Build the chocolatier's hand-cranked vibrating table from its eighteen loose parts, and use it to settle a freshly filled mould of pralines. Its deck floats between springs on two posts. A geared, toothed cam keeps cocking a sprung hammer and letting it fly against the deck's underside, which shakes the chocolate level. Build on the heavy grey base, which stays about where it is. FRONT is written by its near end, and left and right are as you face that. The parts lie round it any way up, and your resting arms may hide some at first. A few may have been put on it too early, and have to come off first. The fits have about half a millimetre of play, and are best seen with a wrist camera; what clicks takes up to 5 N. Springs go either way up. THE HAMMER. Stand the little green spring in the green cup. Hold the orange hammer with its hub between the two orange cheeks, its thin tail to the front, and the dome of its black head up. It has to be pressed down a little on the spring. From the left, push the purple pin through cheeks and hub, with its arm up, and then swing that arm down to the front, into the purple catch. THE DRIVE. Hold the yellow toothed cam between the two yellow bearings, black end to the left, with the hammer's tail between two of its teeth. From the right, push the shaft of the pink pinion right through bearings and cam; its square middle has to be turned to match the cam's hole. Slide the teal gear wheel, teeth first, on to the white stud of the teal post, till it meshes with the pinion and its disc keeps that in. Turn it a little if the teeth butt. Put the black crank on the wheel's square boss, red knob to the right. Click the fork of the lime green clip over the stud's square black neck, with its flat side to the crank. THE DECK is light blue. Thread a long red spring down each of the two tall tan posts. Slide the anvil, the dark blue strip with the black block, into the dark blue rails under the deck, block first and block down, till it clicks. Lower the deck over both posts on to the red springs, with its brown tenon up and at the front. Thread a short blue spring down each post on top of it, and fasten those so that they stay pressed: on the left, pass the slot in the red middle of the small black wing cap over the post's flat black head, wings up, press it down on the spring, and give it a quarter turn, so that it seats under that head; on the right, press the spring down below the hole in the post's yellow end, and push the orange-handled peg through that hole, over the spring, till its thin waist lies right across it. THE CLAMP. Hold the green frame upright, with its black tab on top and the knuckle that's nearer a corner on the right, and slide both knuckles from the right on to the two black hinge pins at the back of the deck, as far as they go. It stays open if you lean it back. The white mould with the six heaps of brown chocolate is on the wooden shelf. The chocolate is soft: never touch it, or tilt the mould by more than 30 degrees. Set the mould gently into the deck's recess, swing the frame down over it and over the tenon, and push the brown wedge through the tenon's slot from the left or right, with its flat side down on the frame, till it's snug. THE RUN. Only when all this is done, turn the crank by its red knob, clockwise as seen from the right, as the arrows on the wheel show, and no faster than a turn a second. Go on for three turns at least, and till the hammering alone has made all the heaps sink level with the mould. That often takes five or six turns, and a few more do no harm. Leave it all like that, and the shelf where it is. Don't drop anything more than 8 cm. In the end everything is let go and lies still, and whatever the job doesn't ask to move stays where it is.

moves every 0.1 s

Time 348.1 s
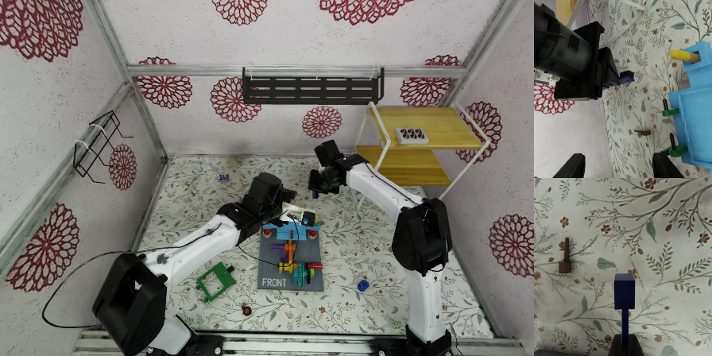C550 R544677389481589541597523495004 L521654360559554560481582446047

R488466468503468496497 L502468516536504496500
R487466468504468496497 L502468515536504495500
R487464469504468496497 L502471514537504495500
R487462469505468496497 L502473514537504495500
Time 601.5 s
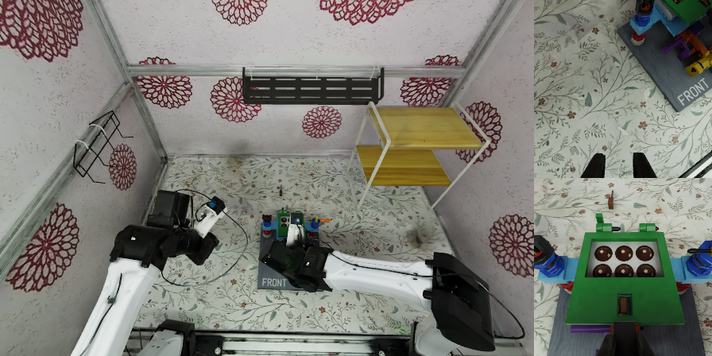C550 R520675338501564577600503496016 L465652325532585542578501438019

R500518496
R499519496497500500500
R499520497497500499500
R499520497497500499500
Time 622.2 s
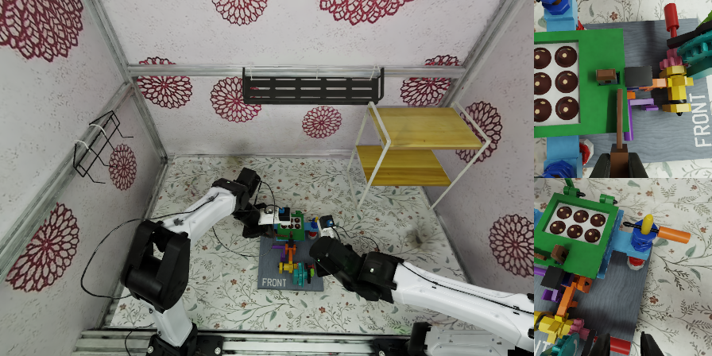C550 R540670328486573567598499521025 L505677343555583494488501401010

L502502506500497497491
L500503504
L499504503
L499504502
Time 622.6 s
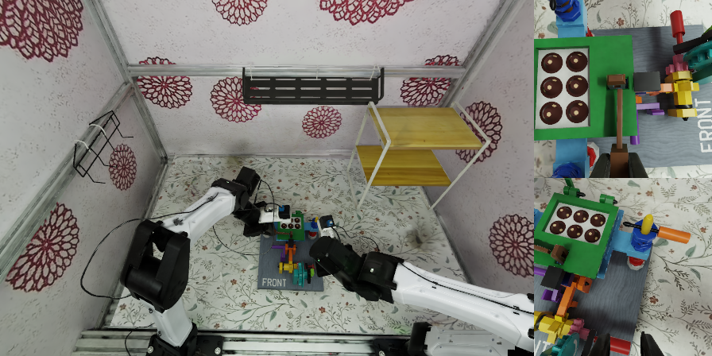C550 R540670328486573567598499521025 L506676344557582496490502401010

L499505500
L499504500
L499503500
L500502500
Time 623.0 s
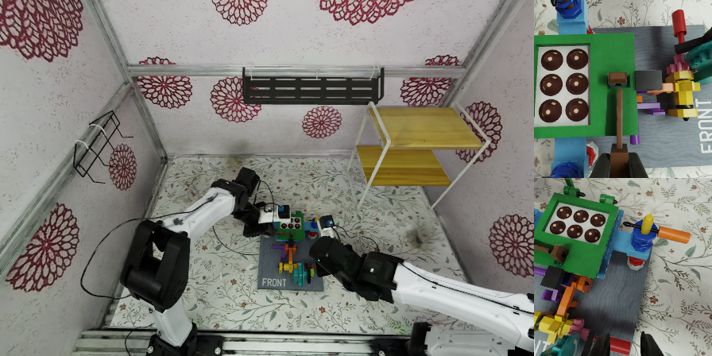C550 R540670328486573567598499521025 L505677345557582496491501400010

L500502500
L500502500
L500502500
L500502500
L500502500
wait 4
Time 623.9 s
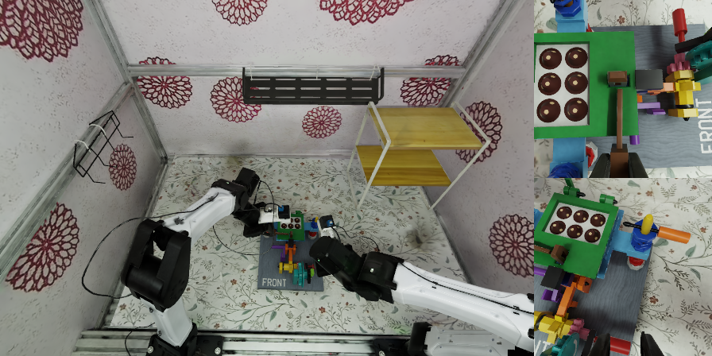C550 R540670328486573567598499521025 L505678344557582495491500400010

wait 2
L502500500
L503500500
L503499500
L504499500
L504499500
L504499501
L504499501
L505499501
L505498501
L506498501
L505498501
L505498502
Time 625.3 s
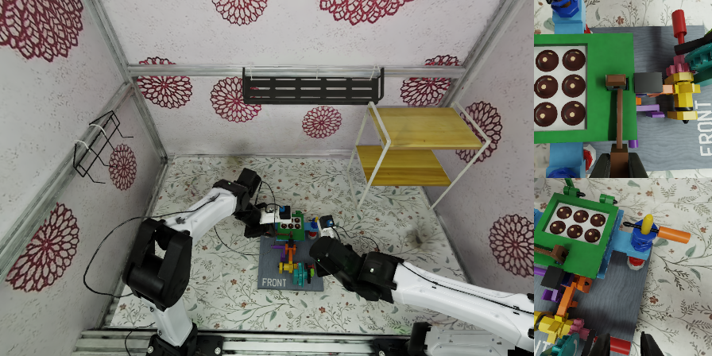C550 R540670328486573567598499521025 L506678344557582495491500400010

L505498502
L505498501
L505497501
L504497502
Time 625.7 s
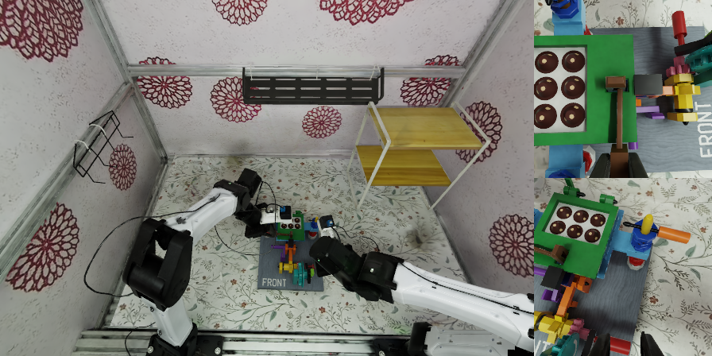C550 R540670328486573567598499521025 L506678344557582495491499400010

L504497502
L504497502
L504497502
L503497502
L503497502
L503497502
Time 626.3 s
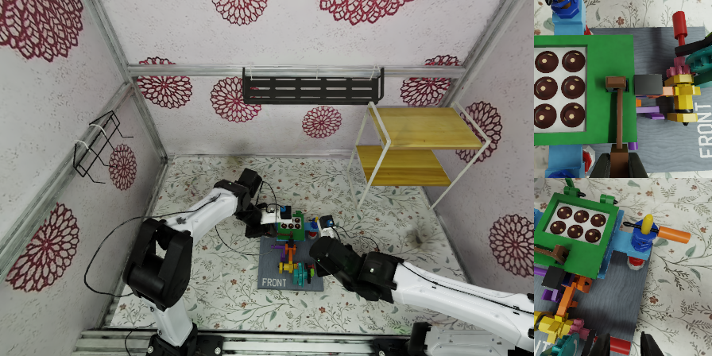C550 R540670328486573567598499521025 L507678344556583495492499400010

L503497502
L502498501
L502498501
L502498501
L502498501
L502498501
L502498502
L501498501
L501498501
L501499501
L501498501
L501498501
L501499501
L501499501
L501499501
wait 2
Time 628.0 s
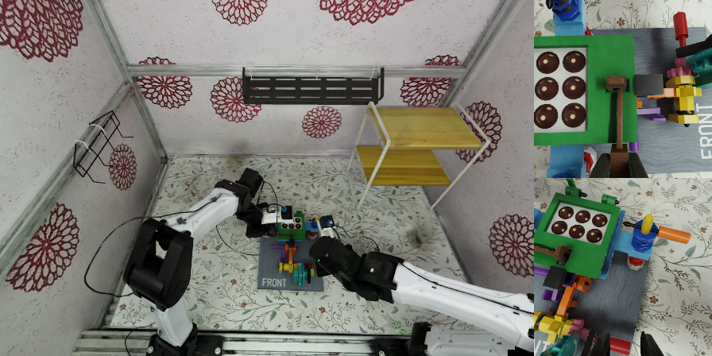C550 R540670328486573567598499521025 L507678344556583495492500400010

hold
L501498500
hold
L501498500
L502498501
L502497501500499500491
L503497501
L503496502
L503496502
L503496502
L503497501
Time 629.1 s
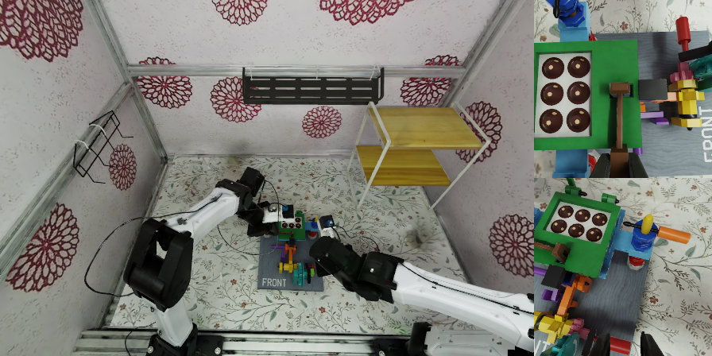C550 R540670328486573567598499521025 L508677345557582497491502400010

hold
L497500499
L497500499
L497500499
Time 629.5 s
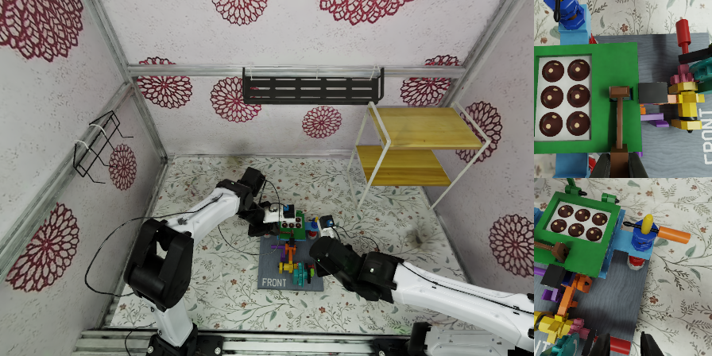C550 R540670328486573567598499521025 L509677345557582497492502400010

L497500499
L497501499
L498501499
L499502498
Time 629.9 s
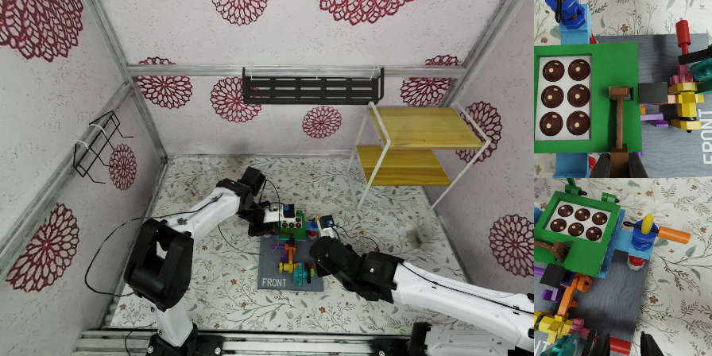C550 R540670328486573567598499521025 L509676345557582497492501400010

L499502498
L499502498
L498502498
L499502498
L499501498
L499502498
L499501498
L499501498
L499501498
L499501498
L499501499
L499501499
L500500500
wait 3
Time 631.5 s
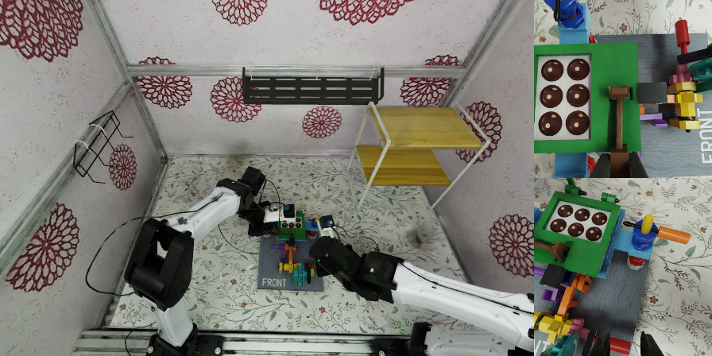C550 R540670328486573567598499521025 L509677345556583496492500400010

hold
L502500501501500499491
L505500501
L507500501
L508500502
L510501502
L512501502
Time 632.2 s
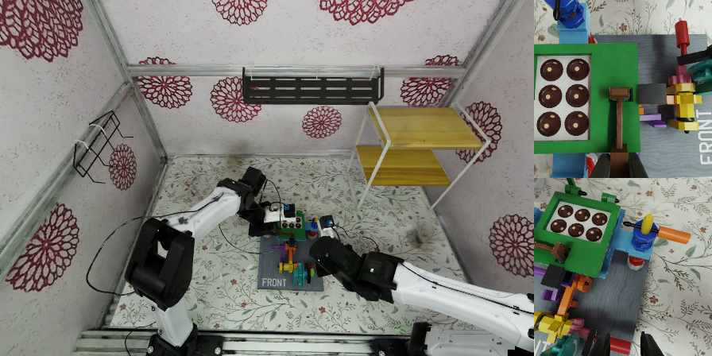C550 R540670328486573567598499521025 L509677345556583495493499400010

L514500502503501498491
L515500502503501497491
L515500502503501497491
L516500502503501497491
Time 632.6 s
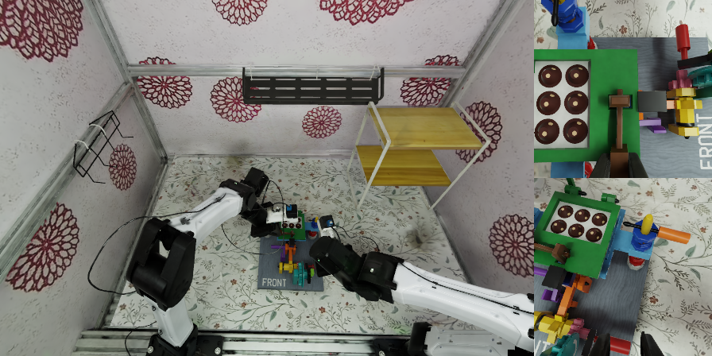C550 R540670328486573567598499521025 L510677344556583496494499400010

L518500502503501497491
L519500502503502496491
L520500502503502496491
L522500502503502495491
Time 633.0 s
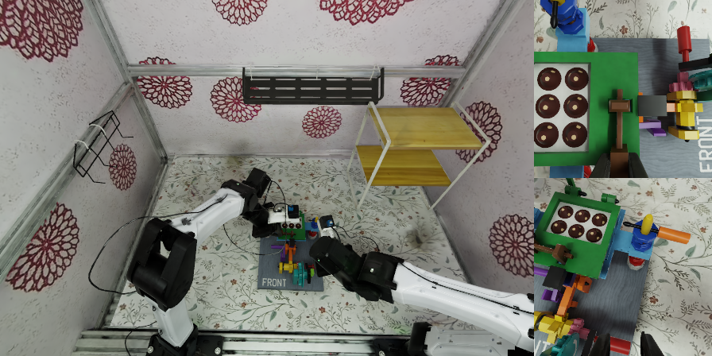C550 R540670328486573567598499521025 L511677344555584496495499400010

L523500501503503495491
L500500500500500500491
L500500500
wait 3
L499501500
L498502501
L498502501
L499503500
L499502500500500500514
